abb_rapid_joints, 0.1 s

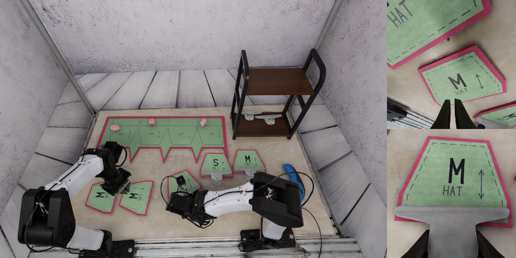R joints 74 95 46 -21 26 46, 167 -10 26, 51 17 -84, 37 -93 4, 49. L joints -8 85 53 -63 10 -62, 212 247 65, -11 -15 -98, 82 -58 0, 4. Camera -135 -36 892, 62 -2 -79, -7 -100 -3
T_ROB_R: MoveAbsJ [73.8,95.5,46.2,-20.8,26.2,46.0], vmax, fine, tool0;
T_ROB_R: g_MoveTo 48.8;
T_ROB_L: MoveAbsJ [-8.5,85.2,53.4,-63.2,10.0,-62.5], vmax, fine, tool0;
T_ROB_L: g_MoveTo 4.3;

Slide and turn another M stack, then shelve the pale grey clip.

T_ROB_R: MoveAbsJ [70.5,89.3,39.7,-11.1,17.5,27.6], vmax, fine, tool0;
T_ROB_R: g_MoveTo 34.8;
T_ROB_L: g_MoveTo 3.5;
